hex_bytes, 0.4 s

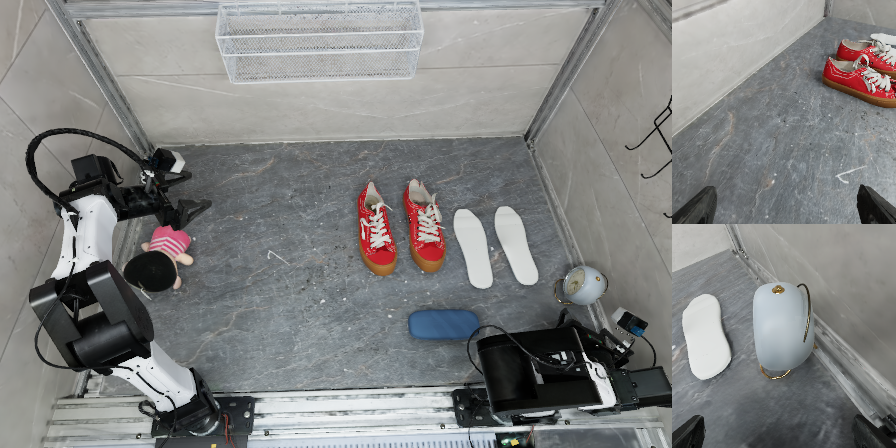R 521 829 264, 29 40 87, 88 24 -41, 89. L -301 674 503, 72 42 56, 60 4 -80, 89. Camera 900, 0 85 53, 100 1 0

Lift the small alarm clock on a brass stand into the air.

8097F780580F7F57FE09D8008008008008008000D4
